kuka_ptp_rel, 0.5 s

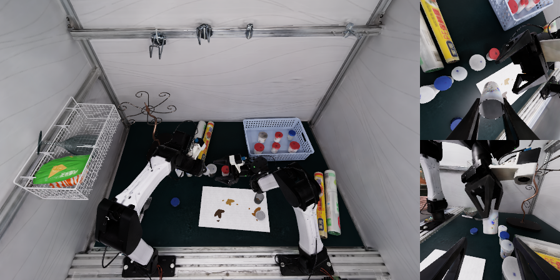R joints 25 128 57 85 -67 10, 344 33 147, -6 99 10, 100 5 6, 75. L joints -22 92 79 -50 24 1, 337 102 172, 23 -53 -82, -51 -78 36, 35. Camera -83 62 905, 62 0 -78, -1 -100 -1

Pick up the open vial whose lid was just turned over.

R: PTP_REL {A1 5.02, A2 2.33, A3 5.09, A4 -5.19, A5 4.82, A6 -2.70}
R: GRIP(73.8)
L: PTP_REL {A1 -0.05, A2 0.40, A3 0.64, A4 -0.78, A5 -0.14, A6 0.02}
L: GRIP(27.3)
